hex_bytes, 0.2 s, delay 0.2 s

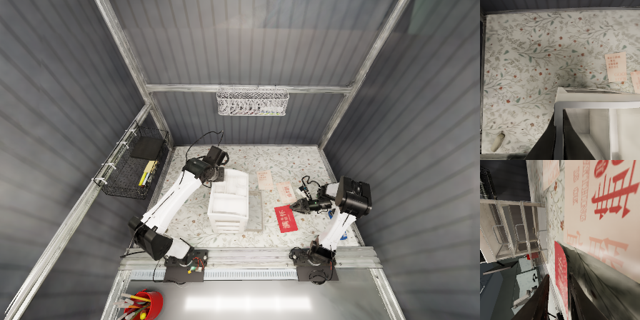R 294 863 343, -91 41 3, 41 91 6, 25. L -123 646 422, 0 87 49, 100 2 -3, 9. Camera 894, 0 78 63, 100 0 0

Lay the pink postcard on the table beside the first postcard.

82478B75C800800800BB2800800800800800800FFF
